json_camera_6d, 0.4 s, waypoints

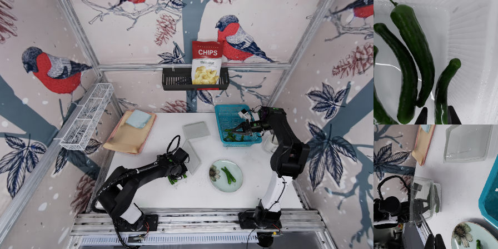R 264 37 843, -89 23 40, 46 37 81, 0. L -35 279 888, 21 41 89, 86 -52 3, 21. Camera 898, 0 -64 -77
{"right": {"position": [0.264, 0.037, 0.843], "rotation": [-0.036, -0.900, 0.434, 0.462, 0.370, 0.806], "gripper": 0.000}, "left": {"position": [-0.035, 0.279, 0.888], "rotation": [-0.474, -0.753, 0.456, 0.855, -0.517, 0.035], "gripper": 0.021}}

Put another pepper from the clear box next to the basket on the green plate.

{"right": {"position": [0.264, 0.037, 0.844], "rotation": [-0.035, -0.900, 0.434, 0.461, 0.371, 0.807], "gripper": 0.000}, "left": {"position": [-0.028, 0.283, 0.891], "rotation": [-0.485, -0.730, 0.481, 0.842, -0.538, 0.033], "gripper": 0.022}}
